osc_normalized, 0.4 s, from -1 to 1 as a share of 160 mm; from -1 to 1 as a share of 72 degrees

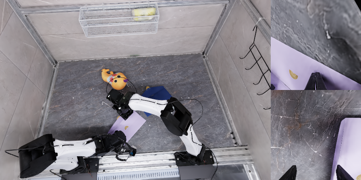R 279 76 51, 20 20 -96, -68 -67 -28, 61. L 129 68 15, 39 -40 -83, -69 47 -55, 0. Camera -116 1 958, 51 -2 -86, -6 -100 -2

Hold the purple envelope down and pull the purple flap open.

[0.074, 0.079, 0.004, -0.008, 0.013, 0.000, -0.37, 0.004, 0.004, 0.000, 0.000, 0.000, 0.000, 1.00]
